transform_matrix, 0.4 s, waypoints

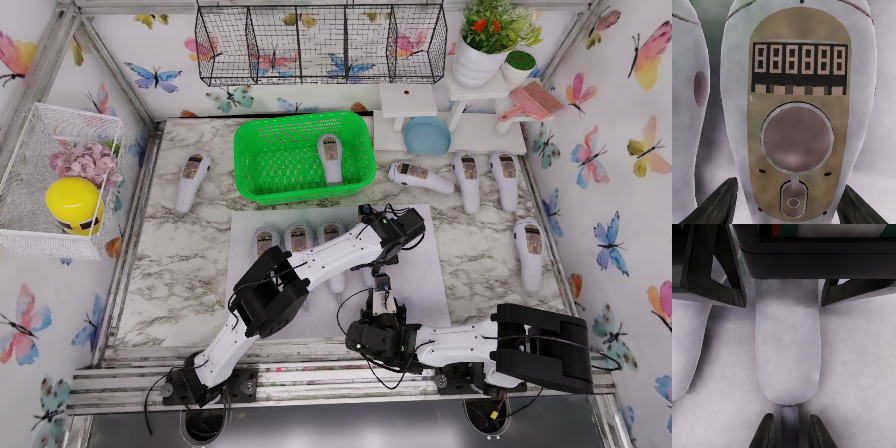R 187 -80 24, 81 8 -58, 10 -100 -1, 21. L 285 -66 43, 25 4 -97, 13 -99 -1, 66. Camera -39 40 894, 44 -3 -90, -3 -100 2
right matrix: 0.580 0.097 0.809 0.187 0.049 -0.995 0.084 -0.080 0.813 -0.009 -0.582 0.024; gripper: 0.021
left matrix: 0.960 0.131 0.248 0.285 0.124 -0.991 0.044 -0.066 0.251 -0.012 -0.968 0.043; gripper: 0.066

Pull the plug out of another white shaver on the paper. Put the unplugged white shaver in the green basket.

right matrix: 0.580 0.110 0.807 0.187 0.076 -0.994 0.081 -0.078 0.811 0.014 -0.585 0.019
left matrix: 0.959 0.138 0.248 0.286 0.131 -0.990 0.044 -0.068 0.252 -0.010 -0.968 0.033; gripper: 0.062
